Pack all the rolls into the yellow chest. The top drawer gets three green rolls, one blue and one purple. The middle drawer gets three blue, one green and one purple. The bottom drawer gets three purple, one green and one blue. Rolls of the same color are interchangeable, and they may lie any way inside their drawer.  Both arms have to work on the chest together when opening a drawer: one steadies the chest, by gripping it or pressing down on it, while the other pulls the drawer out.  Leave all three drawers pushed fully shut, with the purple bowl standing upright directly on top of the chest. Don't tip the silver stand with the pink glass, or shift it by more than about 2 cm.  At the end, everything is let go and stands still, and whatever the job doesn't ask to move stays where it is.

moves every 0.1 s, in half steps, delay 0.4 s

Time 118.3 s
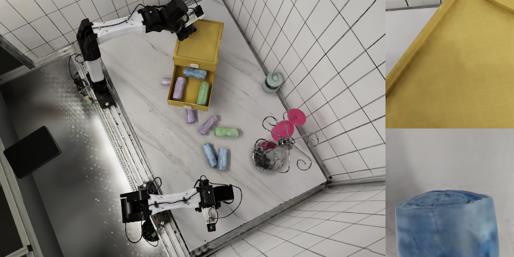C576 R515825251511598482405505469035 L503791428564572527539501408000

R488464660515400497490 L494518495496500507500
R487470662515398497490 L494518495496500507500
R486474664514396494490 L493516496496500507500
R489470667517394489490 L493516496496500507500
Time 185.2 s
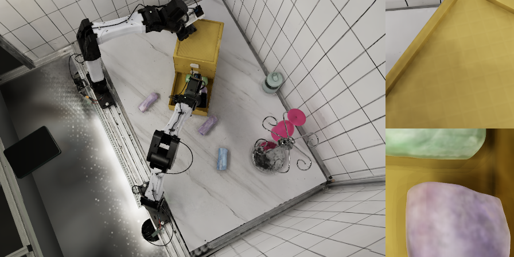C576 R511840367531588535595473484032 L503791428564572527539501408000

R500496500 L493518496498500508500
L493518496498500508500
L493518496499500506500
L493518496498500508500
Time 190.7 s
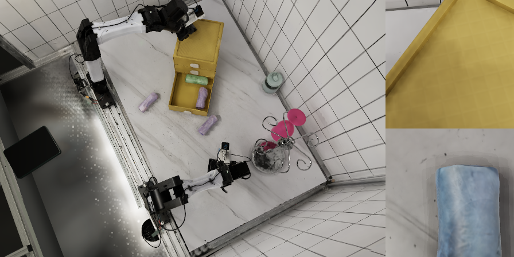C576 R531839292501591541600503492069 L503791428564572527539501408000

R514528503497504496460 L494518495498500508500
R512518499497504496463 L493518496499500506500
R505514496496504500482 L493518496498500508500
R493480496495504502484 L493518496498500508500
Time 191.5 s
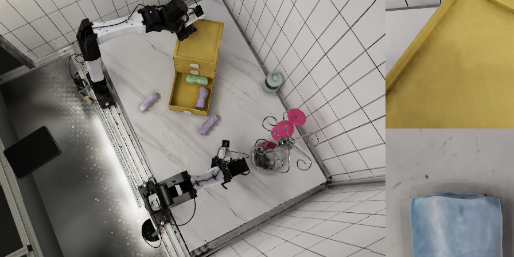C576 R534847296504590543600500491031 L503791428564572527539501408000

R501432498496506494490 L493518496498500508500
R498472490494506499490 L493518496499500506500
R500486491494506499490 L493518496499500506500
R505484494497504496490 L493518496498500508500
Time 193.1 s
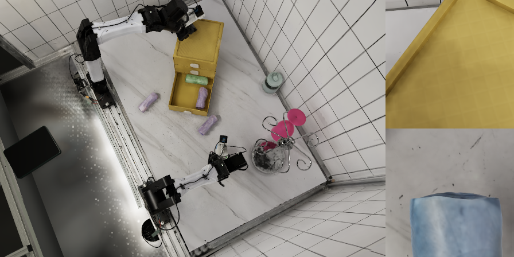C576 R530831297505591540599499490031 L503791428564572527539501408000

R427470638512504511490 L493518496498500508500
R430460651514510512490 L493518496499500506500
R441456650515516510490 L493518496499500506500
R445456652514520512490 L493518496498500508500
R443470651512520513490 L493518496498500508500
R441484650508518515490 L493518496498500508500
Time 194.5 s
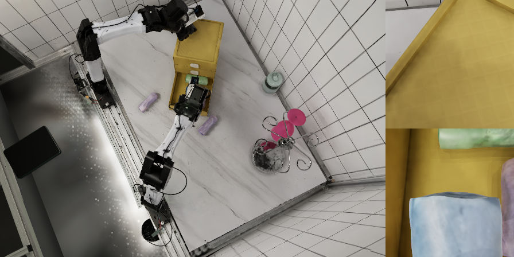C576 R494816362490584553598518490031 L503791428564572527539501408000

R487618507486506506490 L493518496499500506500
R492596503493504501490 L493518496498500508500
R499562506 L493518496498500508500
R504540509 L493518496498500508500
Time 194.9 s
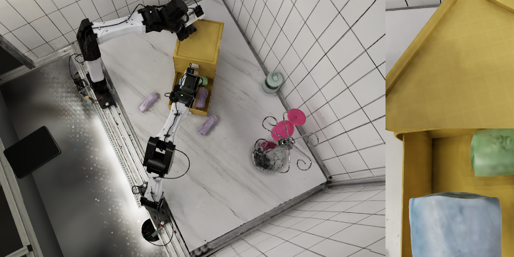C576 R487827372484586548595526484031 L503791428564572527539501408000

R508530511 L493518496498500508500
R505532507 L493518496499500506500
R505534503 L493518496498500508500
R504534502 L493518496498500508500
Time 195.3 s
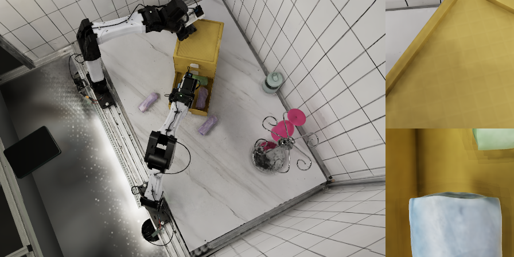C576 R484837371483588544594527481031 L503791428564572527539501408000

R503532499 L493516496499500506500
R501524498 L493518496499500506500
R503510499 L493518496498500508500
L493518496498500508500
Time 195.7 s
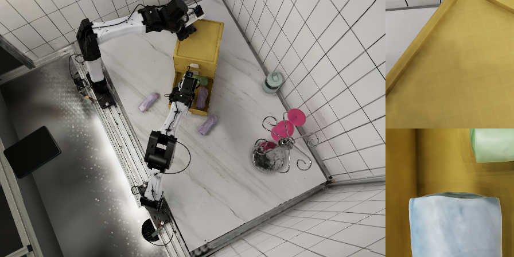C576 R485838373484587546595527482031 L503791428564572527539501408000

L493518496498500508500
L493518496498500508500
L494518495499500506500
R500498500500500500517 L493518496498500508500
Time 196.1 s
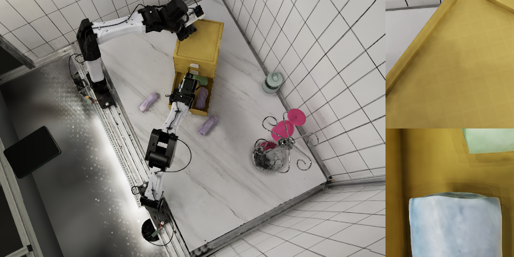C576 R485842372484588544595526481031 L503791428564572527539501408000

R500498500500500500517 L493518496498500508500
R500498500500500500513 L493518496498500508500
L493518496499500506500
L493518496499500506500
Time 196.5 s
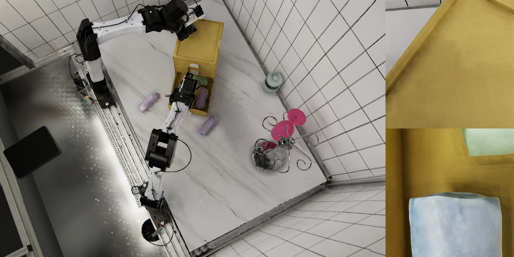C576 R485841372484588545595526481033 L503791428564572527539501408000

L493518496498500508500
R512444499507500499500 L493518496498500508500
R522390500515500497500 L493518496498500508500
R521340498521502495500 L493518496499500506500
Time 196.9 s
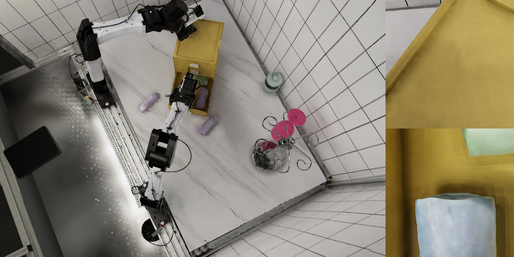C576 R485842372484588545595526481047 L503791428564572527539501408000

R519296503529504492500 L493518496499500506500
R463336485509520491500 L493518496498500508500
R406404461484536492500 L493518496498500508500
R361476438463552493523 L493516496499500506500
R337512428455558491523 L493518496498500508500
R355518419467568481513 L493518496498500508500
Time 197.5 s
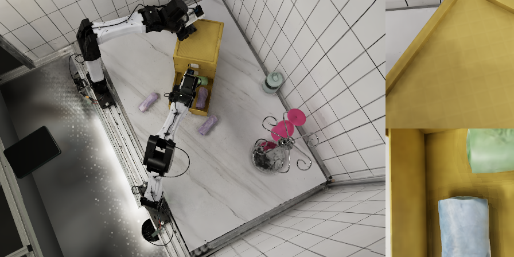C576 R487820373489584553595525480047 L503791428564572527539501408000

R380508418479574471500 L493518496499500506500
R412520435490570466500 L493518496499500506500
R434530457499564466500 L493518496498500508500
R482536482502550474500 L493518496498500508500
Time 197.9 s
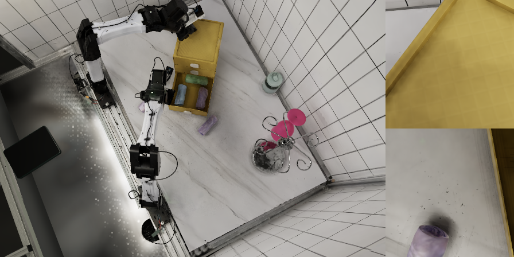C576 R461818367498592540592518464069 L503791428564572527539501408000

R520544497500538482500 L494518495498500508500
R537524503502526487500 L493518496498500508500
R531504505503516490500 L493518496499500506500
R523500503502510492500 L493518496499500506500
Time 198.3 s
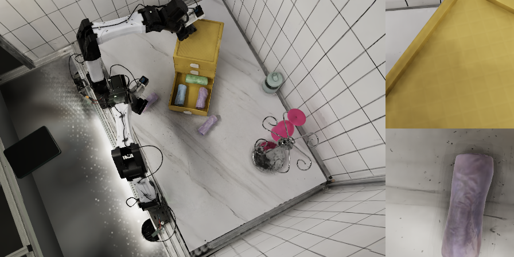C576 R439822358519593532582503443070 L503791428564572527539501408000

R521500499501508494500 L493518496498500508500
R520500501501506494500 L493518496498500508500
R518500500501506494500 L494518495499500506500
R516502499500504496500 L493518496498500508500
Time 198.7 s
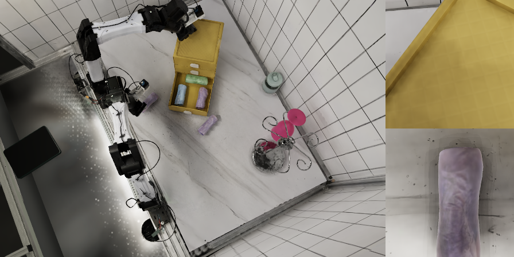C576 R440827358526592529575500434070 L503791428564572527539501408000

R512502499 L493518496498500508500
R507502499 L493518496498500508500
R504504497 L493518496498500508500
R499504497 L493518496498500508500
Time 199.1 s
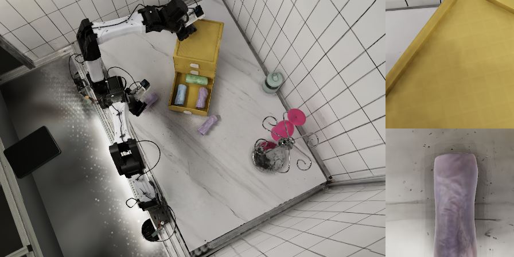C576 R441826359528591530574499433070 L503791428564572527539501408000

R499504497 L493518496498500508500
R499504497 L493518496498500508500
R499504497 L493518496498500508500
L493518496499500506500
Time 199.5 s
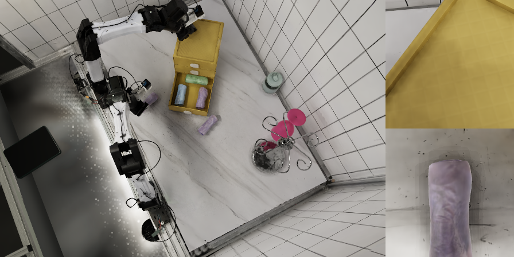C576 R442826359529591530573499432070 L503791428564572527539501408000

L493518496498500508500
L493518496498500508500
L493518496498500508500
R505528507 L493518496499500506500
R512556515498496499500 L493518496498500508500
R518574523 L493518496498500508500
R521580529 L494518495498500508500
R519576537504496502500 L493518496497500505500
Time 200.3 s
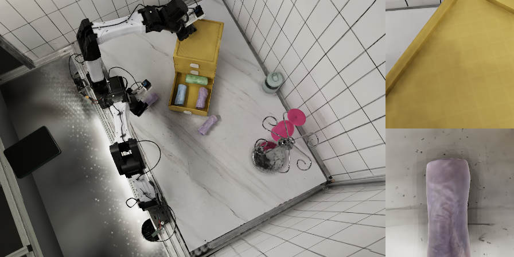C576 R442827358529591529573499432070 L503791428564572527539501408000

R510546532507496504500 L493518496498500508500
R503536529507496504500 L493518496498500508500
R499528524507494504500 L494518495499500506500
R494530520505494503460 L493518496498500508500
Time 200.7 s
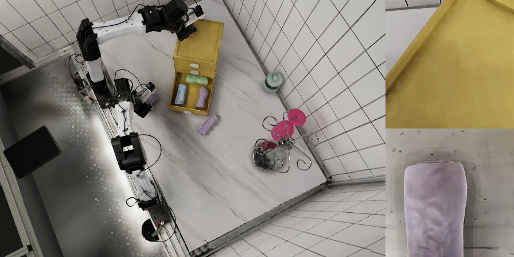C576 R446839360531592526573495432070 L503791428564572527539501408000

R496534512503496504460 L493518496498500508500
R497526505501498503463 L493518496498500508500
R500526496495498502482 L493518496499500506500
R500488491495498502485 L493518496498500508500
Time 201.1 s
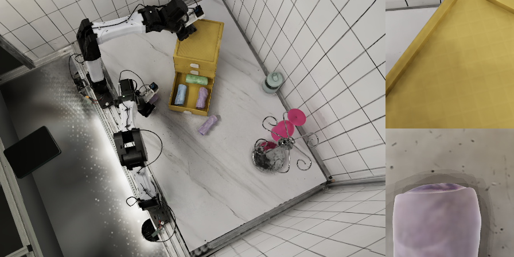C576 R448846363530591528573497432061 L503791428564572527539501408000

R500452491495498502485 L493518496498500508500
R501416494495498502485 L493518496499500506500
R499380497 L493518496498500508500
R497390505 L493518496498500508500
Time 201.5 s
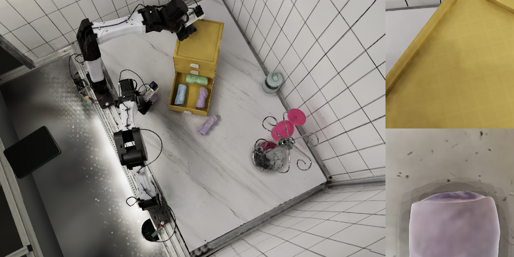C576 R447846365529590531574499432030 L503791428564572527539501408000

R496412503504498505490 L493518496499500506500
R497440496504498505490 L493518496499500506500
R496456498 L494518495498500508500
R495458504507498504490 L493518496498500508500
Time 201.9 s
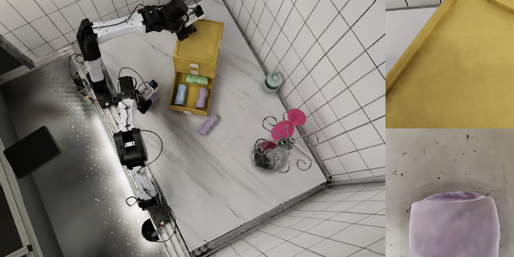C576 R448841364530591527573495432030 L503791428564572527539501408000

R496456507509498505490 L493518496498500508500
R495458509509498505490 L493518496499500506500
R495464509507498504490 L493518496499500506500
R495480509 L493518496498500508500
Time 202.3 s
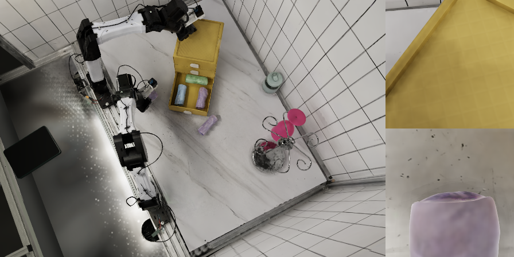C576 R448837363531592526573494432030 L503791428564572527539501408000

R498496504 L493518496498500508500
R500508500 L493518496499500506500
R501508498 L493518496498500508500
R500508500 L493518496498500508500
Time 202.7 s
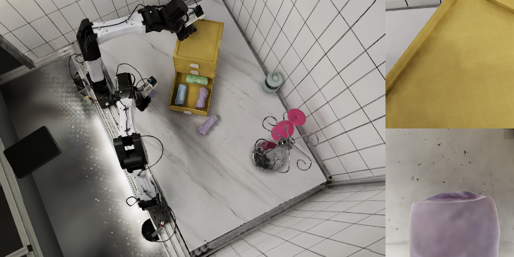C576 R447831364529591529574498433030 L503791428564572527539501408000

R500508500 L493518496496500507500
R500508500 L493516496499500506500
R501508498 L494518495498500508500
R500506500 L493518496498500508500
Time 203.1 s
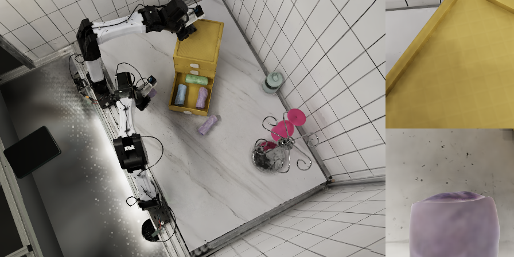C576 R447830364528591529574498433030 L503791428564572527539501408000

R500506500 L493518496498500508500
R500506500 L493518496498500508500
R549482505498484504490 L493518496497500505500
R597456512499468506490 L493518496498500508500
R644440517505456503490 L493518496498500508500
R660426521514448498490 L493518496498500508500
R649432525519440494490 L493518496499500506500
R635446531521434490490 L493518496497500505500
R633464534522430489490 L493518496498500508500
R635468535522428487490 L493518496498500508500
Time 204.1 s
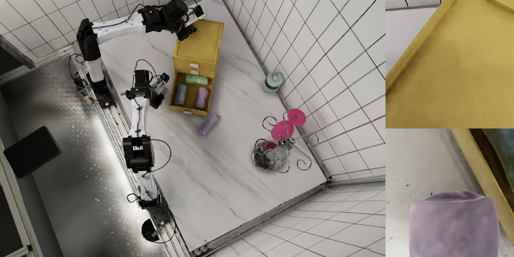C576 R470826366523592531581499441030 L503791428564572527539501408000

R591512533513442493490 L493518496499500506500
R543560531502454496490 L493518496498500508500
R490614524489466503490 L493518496498500508500
R461640514480474508490 L493518496498500508500
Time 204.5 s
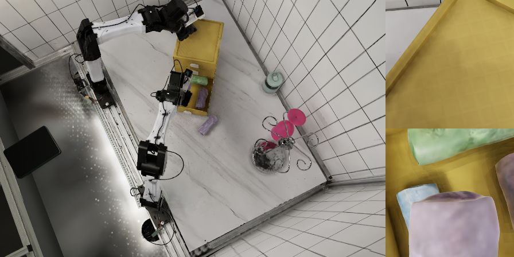C576 R496821367517589542593499463030 L503791428564572527539501408000

R468616506487484507490 L493518496498500508500
R476584503495490504490 L493518496496500507500
R482544509503492504490 L493518496499500506500
R481532506501494503490 L493518496498498508500
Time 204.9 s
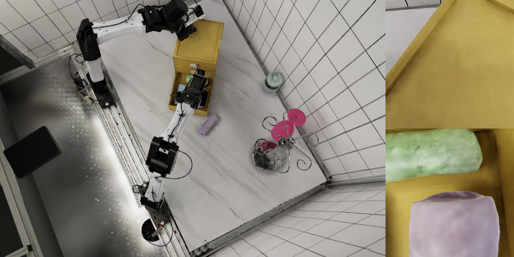C576 R505829368513590542597497476030 L503791428564572527539501408000

R480532499497496505490 L492518498498498508500
R479534496495496504490 L493518496498498508500
R480534494495496504490 L492518498498498508500
R480534494495496504490 L493518496498498508500
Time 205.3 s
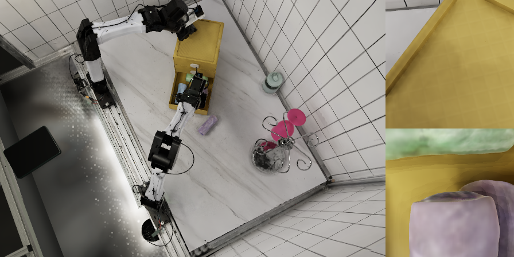C576 R504838369511591540598497479030 L503791428564572527538500408000

R479532492495496506490 L493518496498498508500
R480530487492496507490 L492518498498498508500
R481530484490498506490 L492518498498498508500
R484528483490498506490 L493518496498498508500
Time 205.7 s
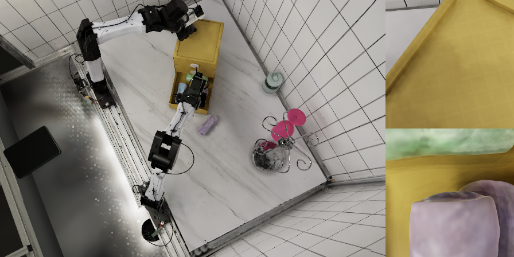C576 R504838370512590542598497480030 L503791428564572527538500408000

R498518486492502503490 L493518496498498508500
R511488501 L492518498498498508500
R512480506 L493518496498498508500
R510480507 L493518496498498508500
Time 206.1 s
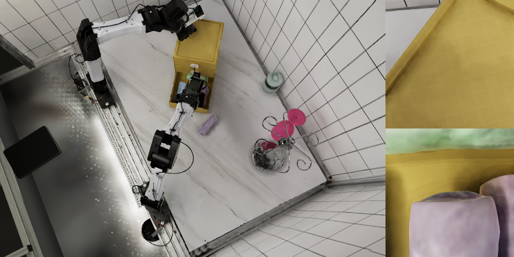C576 R501842370509591541598499482030 L503791428564572527538500408000

R507482508 L492518498498498508500
R506482510 L492518498498498508500
R506482510 L493518496498498508500
R506484510 L493518496498498508500
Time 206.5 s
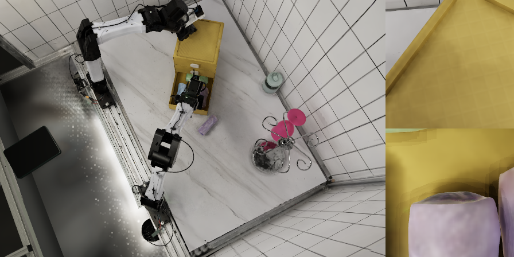C576 R500844368507592538598499482030 L503791428564572527538500408000

R506484510505500498490 L493518496498498508500
R508486511506500496490 L493518496498498508500
R506486510506500496490 L493518496498498508500
R506488510505500498490 L493518496498498508500
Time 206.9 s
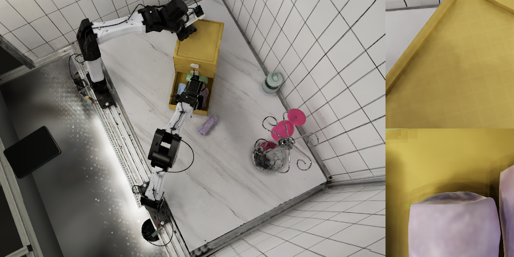C576 R500844368507593537598500482030 L503791428564572527538500408000

R506488510505500498490 L492518498498498508500
R504488509 L493518496498498508500
R504492506 L493518496498498508500
R503494504 L493518496498498508500
R502496501 L493518496498498508500
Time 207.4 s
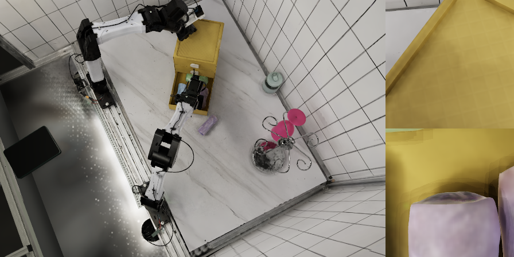C576 R500844368507593537598500482030 L503791428564572527538501408000

R502496501 L493518496498498508500
R502496501 L493518496498498508500
R501496498 L493518496498498508500
L493518496498498508500
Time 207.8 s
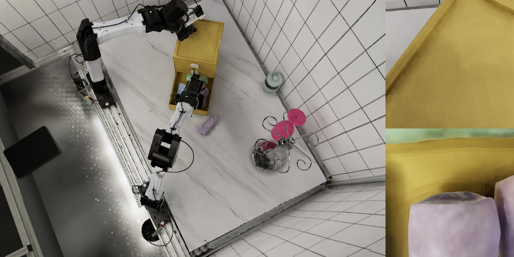C576 R501843369508592539598499482030 L503791428564572527538501408000

L493518496498498508500
L493518496498498508500
L493518496498498508500
L493518496498498508500
R500498500500500500518 L493518496498498508500
R500498500500500500518 L493518496498498508500
R500496500500500500514 L493518496498498508500
L493518496498498508500
L493518496498500508500
L493518496498500508500
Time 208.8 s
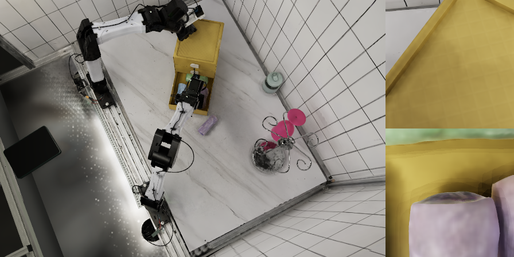C576 R501843369508592539598499482039 L503791428564572527538501408000

R499450502507500499500 L493518496498498508500
R498402504515500497500 L493518496498498508500
R498356508521500495500 L492518498498498508500
R497336510525500495500 L493518496498498508500
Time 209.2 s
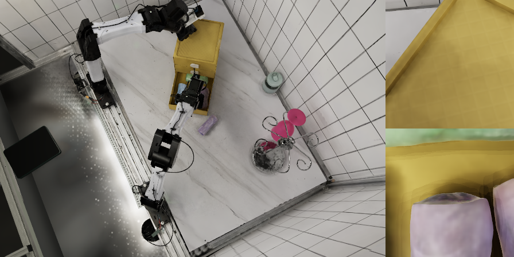C576 R501842369508592539598499482046 L503791428564572527538501408000

R508386462513516500500 L493518496498498508500
R514454406496532507500 L493518496498498508500
R523518359482546513523 L493518496498498508500
R532552341475556514524 L493518496498498508500
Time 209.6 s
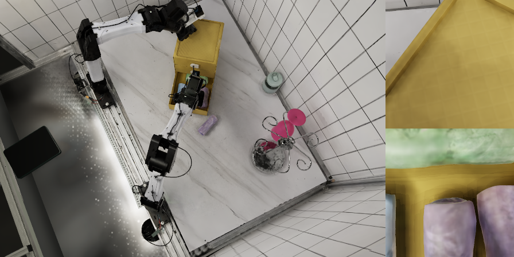C576 R502827370511588547598498482046 L503791428564572527538501408000

R534556340476560512513 L493518496498498508500
R534546345479560510500 L493518496498498508500
R537556371483554507500 L493518496498498508500
R538574394486548506500 L493518496498498508500
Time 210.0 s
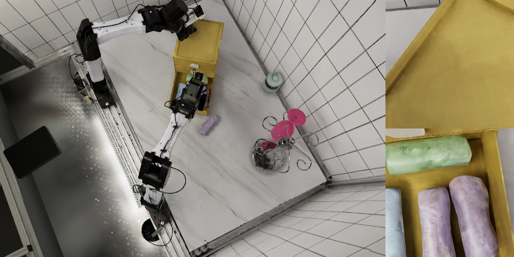C576 R504812358517585550595500469063 L503791428564572527538501408000

R528580440487532504500 L493518496498498508500
R519574476489518503500 L493518496498498508500
R512548499496508500500 L493518496498498508500
R507544504496506500500 L493518496498498508500
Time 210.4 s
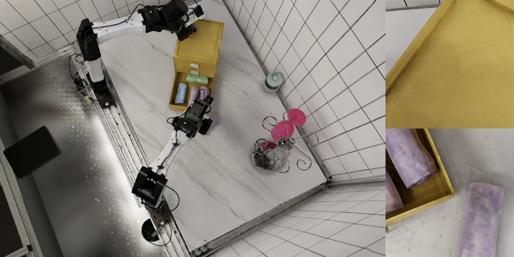C576 R510816335525589537583501444070 L503791428564572527538501408000

R502546496492504503500 L493518496498498508500
R499546493489504503500 L493518496498498508500
R498548490489504503500 L493518496498498508500
R498548490488504505500 L493518496498500508500
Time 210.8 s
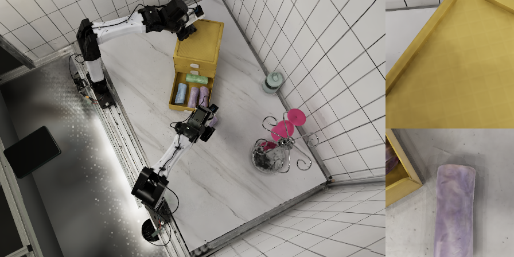C576 R513821331528590534577501436070 L503791428564572527538501408000

R497542489489502503500 L493518496498498508500
R496524494494502504500 L493518496498498508500
R498506499 L493518496498498508500
L493518496498498508500
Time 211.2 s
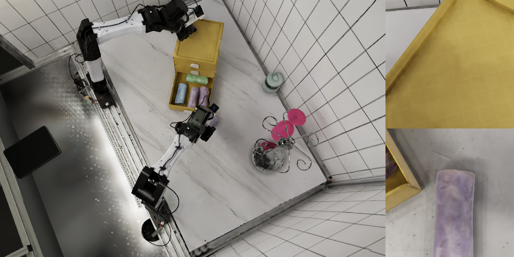C576 R513824331528590533576500435070 L503791428564572527538501408000

L493518496498498508500
L493518496498498508500
L493518496498498508500
R508526511 L493518496498498508500
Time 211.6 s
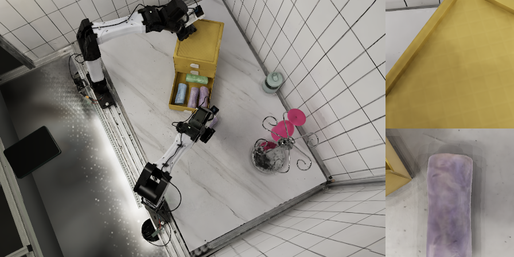C576 R513827330527592530576499435070 L503791428564572527538501408000

R515552519 L493518496498498508500
R519570525 L493518496498498508500
R519580525 L493518496498498508500
R522576527 L493518496498498508500
R520548522505500496500 L493518496498498508500
R519538516505500496500 L493518496498498508500
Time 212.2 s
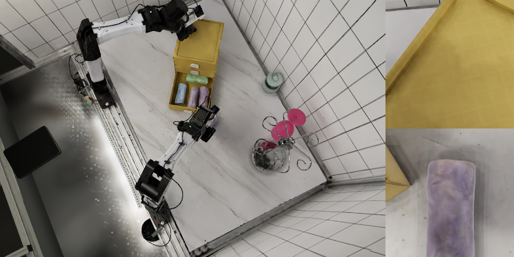C576 R514831331527592529576499435070 L503791428564572527538501408000

R516532513505500496500 L493518496498500508500
R513532509504500497460 L493518496498500508500
R509536500501498498460 L493518496498498508500
R506524496500498500463 L493518496498498508500
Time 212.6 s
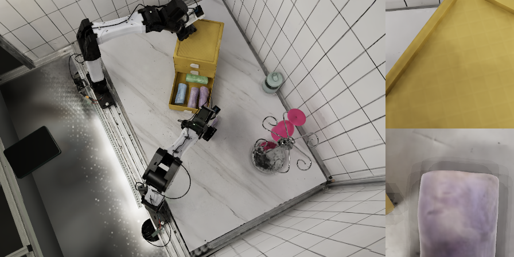C576 R516843335526592528576499435070 L503791428564572527538501408000

R503520490497500501482 L493518496498498508500
R498484479495500502484 L493518496498498508500
R494450468495500502485 L493518496498498508500
R491414460495498502485 L493518496498498508500
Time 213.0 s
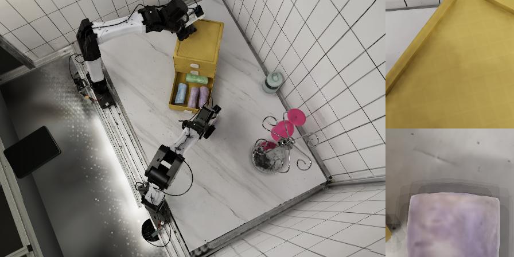C576 R518846337528591532575500434031 L503791428564572527538501408000

R491382457 L493518496498498508500
R496396473 L493518496498498508500
R499428488 L493518496498498508500
R498468490 L493518496498498508500
